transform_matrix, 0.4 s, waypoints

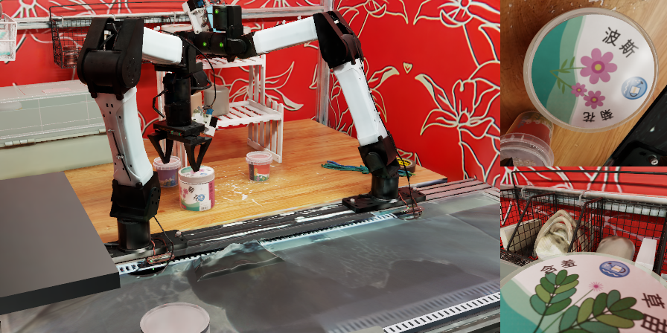R 524 28 341, 89 46 -2, 46 -89 2, 81. L 146 156 121, -1 0 -100, -89 -45 1, 90. Camera -1078 549 550, 86 -40 -33, -42 -91 0
right matrix: 0.008 0.461 0.888 0.524 0.023 -0.887 0.460 0.028 1.000 0.017 -0.018 0.341; gripper: 0.081
left matrix: 0.451 -0.893 -0.006 0.146 -0.893 -0.451 -0.001 0.156 -0.002 0.006 -1.000 0.121; gripper: 0.090

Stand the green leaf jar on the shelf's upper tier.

right matrix: 0.012 0.457 0.889 0.527 0.015 -0.889 0.457 0.029 1.000 0.008 -0.018 0.340; gripper: 0.070
left matrix: 0.453 -0.892 -0.009 0.145 -0.892 -0.453 0.002 0.157 -0.006 0.007 -1.000 0.120; gripper: 0.091
